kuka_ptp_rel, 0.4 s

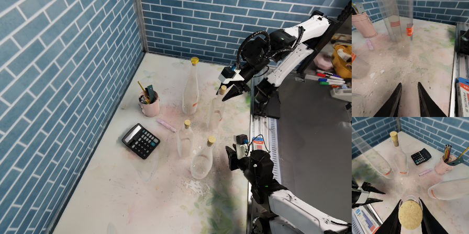R joints 44 62 60 -40 0 -1, 237 -84 257, 54 52 -66, 69 -72 0, 32. L joints -62 63 7 27 -3 -2, 147 42 80, 46 -75 -48, -86 -52 -1, 31. Camera 307 383 795, 13 -52 -85, -97 -24 0

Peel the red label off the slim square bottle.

R: PTP_REL {A1 0.08, A2 -1.76, A3 -7.12, A4 0.49, A5 -0.76, A6 -0.28}
R: GRIP(0.0)
L: PTP_REL {A1 -2.30, A2 25.20, A3 4.07, A4 22.51, A5 -0.73, A6 0.39}
L: GRIP(30.4)
